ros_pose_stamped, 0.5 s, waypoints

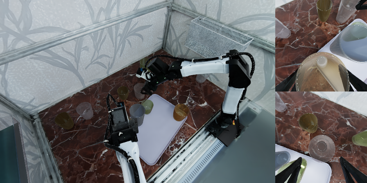R 427 -70 121, 51 30 -80, 51 -86 0, 94. L 297 175 132, 49 -28 -83, -49 -87 0, 82. Camera 46 284 759, 47 -37 -80, -61 -79 0
right_pose: {position: {x: 0.4274, y: -0.0699, z: 0.1207}, orientation: {x: -0.915, y: -0.252, z: -0.303, w: 0.082}}
right_gripper: {position: 0.0941}
left_pose: {position: {x: 0.2974, y: 0.1755, z: 0.1318}, orientation: {x: 0.925, y: -0.241, z: 0.285, w: 0.075}}
left_gripper: {position: 0.0819}

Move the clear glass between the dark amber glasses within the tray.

right_pose: {position: {x: 0.4582, y: -0.0526, z: 0.0804}, orientation: {x: -0.918, y: -0.255, z: -0.292, w: 0.080}}
right_gripper: {position: 0.0950}
left_pose: {position: {x: 0.3000, y: 0.1750, z: 0.1236}, orientation: {x: 0.923, y: -0.245, z: 0.288, w: 0.074}}
left_gripper: {position: 0.0772}
